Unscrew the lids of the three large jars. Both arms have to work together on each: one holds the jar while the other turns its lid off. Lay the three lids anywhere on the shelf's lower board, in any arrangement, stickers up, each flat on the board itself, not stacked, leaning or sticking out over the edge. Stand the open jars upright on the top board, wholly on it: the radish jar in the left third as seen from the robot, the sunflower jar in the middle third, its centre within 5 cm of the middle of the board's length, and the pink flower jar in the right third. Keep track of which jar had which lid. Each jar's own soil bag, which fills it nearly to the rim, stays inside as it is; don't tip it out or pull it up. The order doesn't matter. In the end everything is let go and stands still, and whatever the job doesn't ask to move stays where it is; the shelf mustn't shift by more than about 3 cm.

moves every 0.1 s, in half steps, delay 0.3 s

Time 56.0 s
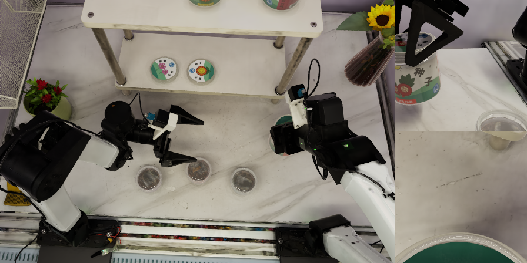C569 R557679326486582556596498527083 L502679314598501482482499402091

R381478447508496508490
R385482447506490508490
R412488461502488504490
R434492470500484502490 L500500504
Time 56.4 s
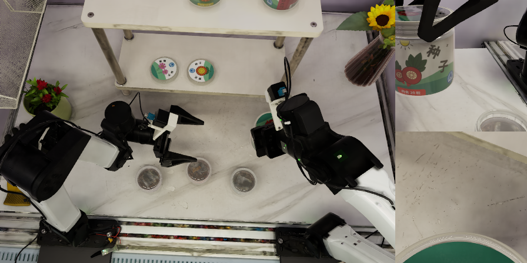C569 R536671318478578558593498537083 L502679314598501482482499402091

R467494486500492502490
R488494497
R496494502
R498494502
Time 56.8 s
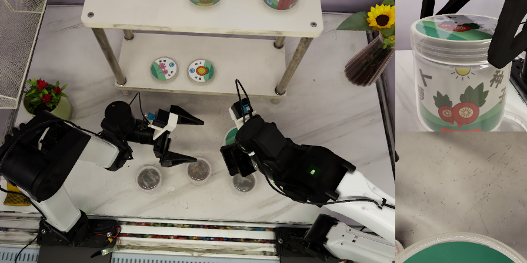C569 R524671312472579555588499547083 L502679314598501482482499402091

R498494502
R498494502
R498494502
R498494502
R498496502
hold
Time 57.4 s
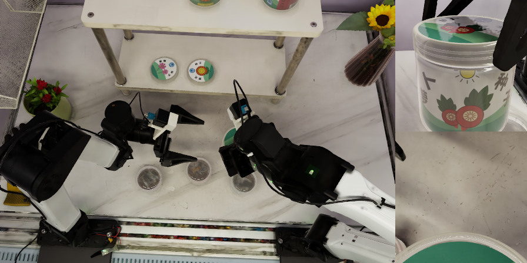C569 R523671312471579555588499547083 L502679315598500482482499402091

hold
hold
L512504507500494502500
L525506517498486502500
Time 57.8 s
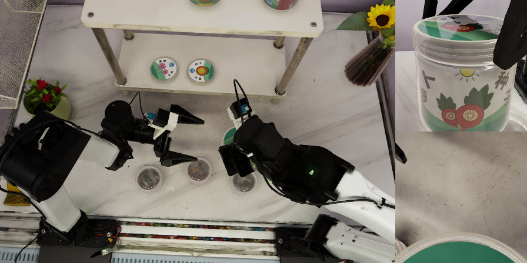C569 R523670312471578555589500546083 L502678315598500482482499402091

L553508513498484502500
L575508508498486502500
L586508495498490502500
L586506491500494502500
L570504490500496502500
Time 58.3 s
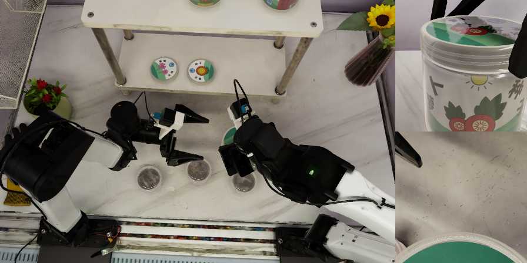C569 R523670312471578556589500546083 L509679315599501485485498401091

L558504491500498502500
L544502491500500500500
L536502492502500500500
L526502492502502500500
